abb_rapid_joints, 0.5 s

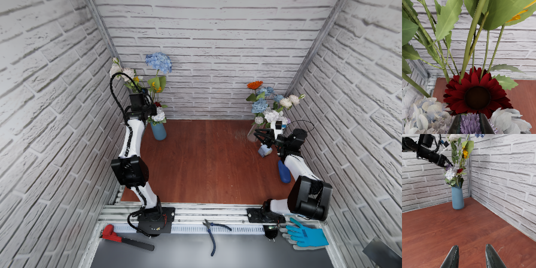R joints -17 79 49 33 -81 4, 353 -243 310, 46 89 0, 89 -46 -2, 22. L joints 9 102 106 -34 6 3, 525 369 333, 87 3 -49, 4 -100 1, 16. Camera -131 64 894, 63 0 -78, 1 -100 1
T_ROB_R: MoveAbsJ [-17.4,78.8,49.3,32.8,-80.6,3.6], vmax, fine, tool0;
T_ROB_R: g_MoveTo 22.4;
T_ROB_L: MoveAbsJ [9.4,102.2,106.4,-33.6,6.2,3.5], vmax, fine, tool0;
T_ROB_L: g_MoveTo 16.1;

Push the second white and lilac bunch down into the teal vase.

T_ROB_R: g_MoveTo 21.8;
T_ROB_L: MoveAbsJ [9.5,102.5,105.0,-32.9,6.2,3.8], vmax, fine, tool0;
T_ROB_L: g_MoveTo 15.8;
